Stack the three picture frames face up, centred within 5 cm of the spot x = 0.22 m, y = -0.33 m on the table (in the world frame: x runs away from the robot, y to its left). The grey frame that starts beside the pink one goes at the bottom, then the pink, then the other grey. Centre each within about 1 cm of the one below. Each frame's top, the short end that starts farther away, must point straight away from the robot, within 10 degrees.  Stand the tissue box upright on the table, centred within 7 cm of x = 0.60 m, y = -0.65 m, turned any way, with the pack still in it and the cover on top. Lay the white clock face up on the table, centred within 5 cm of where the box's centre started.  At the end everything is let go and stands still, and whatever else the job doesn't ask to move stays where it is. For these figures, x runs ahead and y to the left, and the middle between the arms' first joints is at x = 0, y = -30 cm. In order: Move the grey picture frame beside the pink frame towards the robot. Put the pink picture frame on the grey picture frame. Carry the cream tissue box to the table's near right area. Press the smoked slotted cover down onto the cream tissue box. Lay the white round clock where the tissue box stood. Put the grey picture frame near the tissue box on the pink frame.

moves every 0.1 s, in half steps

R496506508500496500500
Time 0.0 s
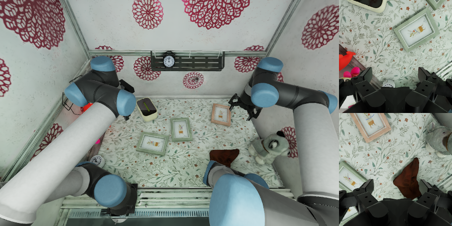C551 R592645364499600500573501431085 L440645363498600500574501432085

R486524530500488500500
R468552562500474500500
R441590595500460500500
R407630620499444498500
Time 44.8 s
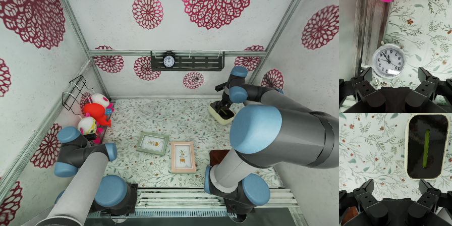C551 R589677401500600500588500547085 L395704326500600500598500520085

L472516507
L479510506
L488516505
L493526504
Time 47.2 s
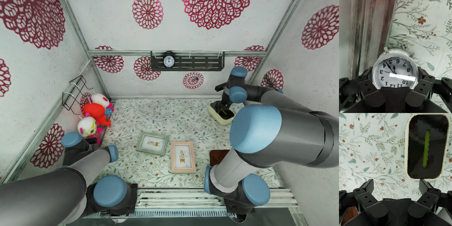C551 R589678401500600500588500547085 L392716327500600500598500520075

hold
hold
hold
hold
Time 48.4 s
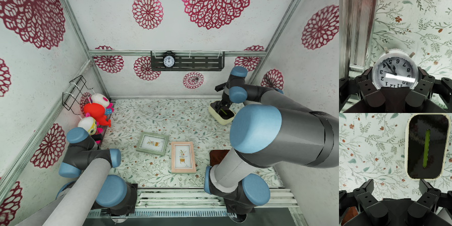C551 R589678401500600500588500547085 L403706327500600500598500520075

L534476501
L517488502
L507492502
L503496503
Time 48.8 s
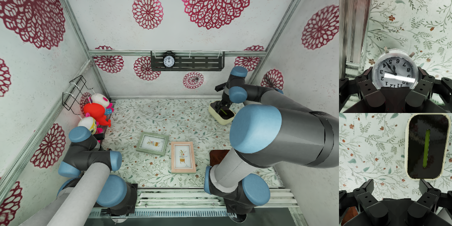C551 R589678401500600500588500547085 L407704327500600500598500520075

L501496504
hold
hold
hold
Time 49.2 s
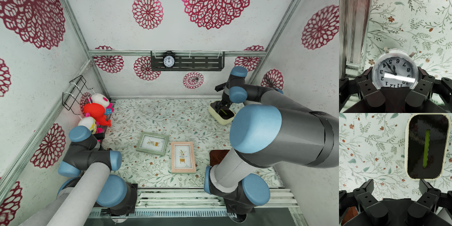C551 R589678401500600500588500547085 L407703327500600500598500520075

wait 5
L501496504
L503486526
L510468559500496500490
L518452601500494500490
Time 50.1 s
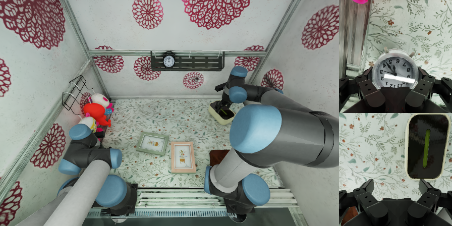C551 R589678401500600500588500547085 L407702330500600500598500521075

L531436645500490500490
L544430689500488500490
L560432728500484500490
L553450687500488500490
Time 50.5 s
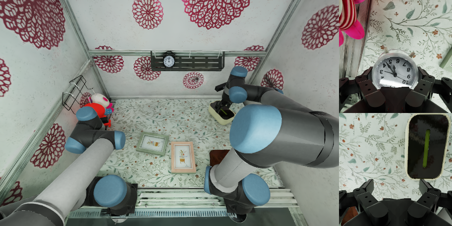C551 R589678401500600500588500547085 L411694350500600500597500525075

L567462711500486500490
L584478731500486500490
L571486688500488500490
L591502712500486500490
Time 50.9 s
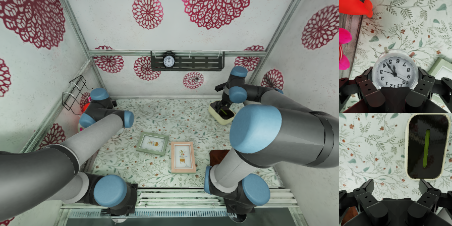C551 R589678401500600500588500547085 L419690376500600500595500531075

L611522730500484500490
L593522685500488500490
L611542701500486500490
L623560704500486500490
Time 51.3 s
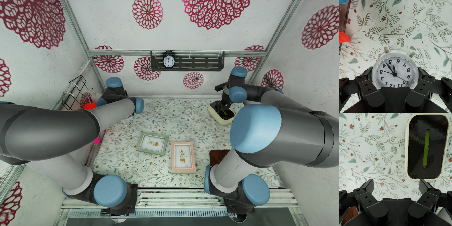C551 R589678401500600500588500547085 L431692400500600500593500536075

L637580711500486500490
L612568665500488500490
L613578650500490500490
L607578630500490500490
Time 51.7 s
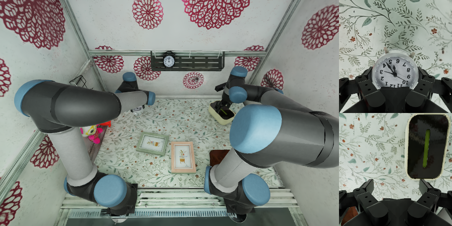C551 R589678401500600500588500547085 L445701422500600500591500541075

L597576612500492500490
L579562587500494500490
L555544558
L535526533
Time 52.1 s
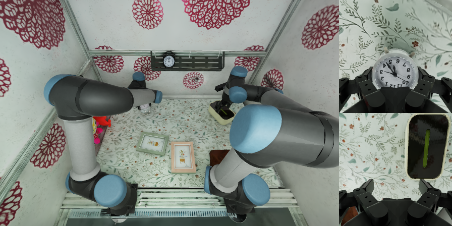C551 R589678401500600500588500547085 L454708433500600500590500544075

L520514518
L512506508
L507502502
hold
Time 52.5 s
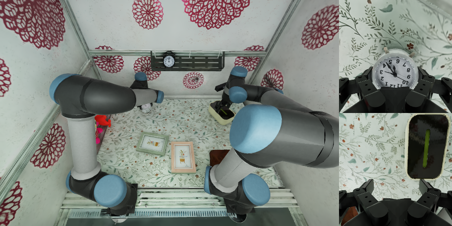C551 R589678401500600500588500547085 L456710436500600500590500544075

hold
L497498497
L497498497
L497498497
L497498497
L497498497
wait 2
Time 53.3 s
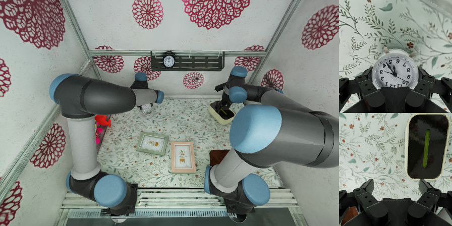C551 R589678401500600500588500547085 L456710435500600500590500544075

L498510501
L498522501
L498528501
L498534501
L498530501
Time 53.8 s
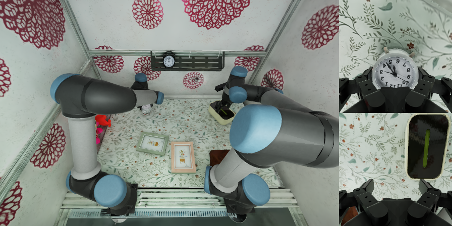C551 R589678401500600500588500547085 L456712435500600500590500544075

L500526500
L499520498499498498514
L499516498499498498510
L499512498499498498510
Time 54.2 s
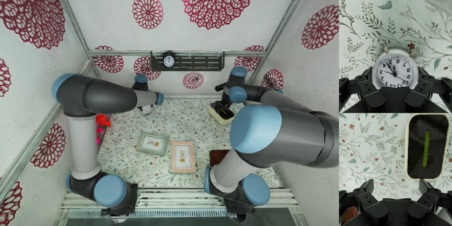C551 R589678401500600500588500547085 L456714435500600500590500544076

L499510498500500500510
L499508498498500501509
L499508498
L500494500
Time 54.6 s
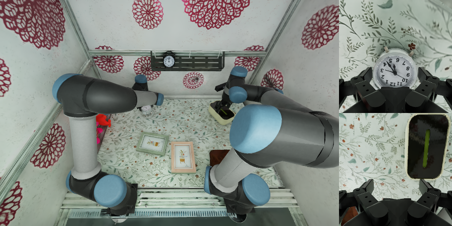C551 R589678401500600500588500547085 L456715435500600500590500544085

L500480500
L501450502
L501422502
L501408479502500499460
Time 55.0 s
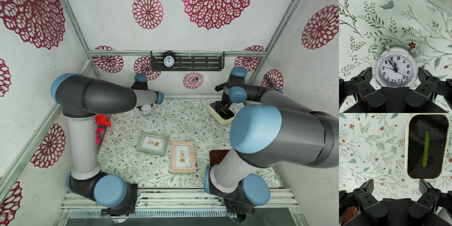C551 R589678401500600500588500547085 L456712435500600499590501544085

L502400455502500499460
L502422455502500499460
L504444463
L504466476502500499472
